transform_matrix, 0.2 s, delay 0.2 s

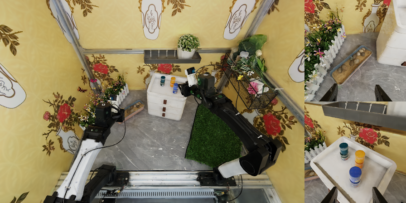R 430 -119 367, 85 38 -37, 40 -91 0, 52. L 316 259 280, 87 -13 -48, -14 -99 0, 52. Camera -129 59 875, 65 1 -76, 0 -100 -1
right matrix: 0.336 0.404 0.850 0.430 0.151 -0.915 0.375 -0.119 0.930 0.002 -0.369 0.367; gripper: 0.052
left matrix: 0.479 -0.143 0.866 0.316 -0.069 -0.990 -0.125 0.259 0.875 0.000 -0.484 0.280; gripper: 0.052

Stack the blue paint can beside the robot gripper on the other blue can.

right matrix: 0.379 0.404 0.832 0.415 0.170 -0.915 0.367 -0.125 0.910 0.002 -0.415 0.360
left matrix: 0.481 -0.143 0.865 0.315 -0.069 -0.990 -0.126 0.259 0.874 0.001 -0.486 0.280
